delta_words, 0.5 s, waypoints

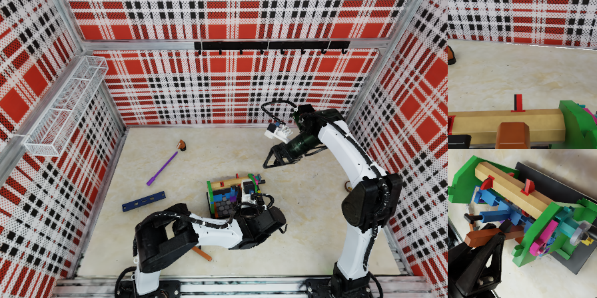R 165 653 471, -66 75 -9, 60 59 54, 78. L 66 735 416, -17 18 97, 98 0 17, 14. Camera 886, 0 77 64, 100 0 0

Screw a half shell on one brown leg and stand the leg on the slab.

R right 0 tipaway 0 open 1 L down 4 away 5 tipaway 0 close 14
